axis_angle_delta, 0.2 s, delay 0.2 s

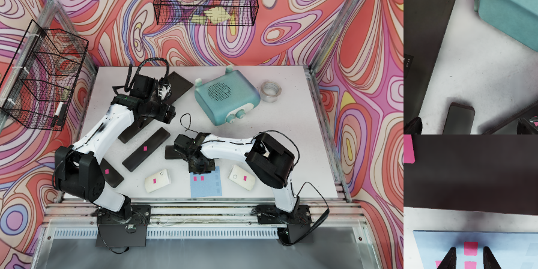R 172 7 18, -1 0 -100, 8 -100 0, 25. L 370 155 170, 46 -29 -84, -46 -89 6, 86. Camera -142 -2 945, 46 1 -89, 0 -100 -1

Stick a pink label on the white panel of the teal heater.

right position: -0.1 -0.2 -0.7; rotation: 0.34 -0.54 -0.77 0.1; gripper: 2.4
left gripper: 8.6
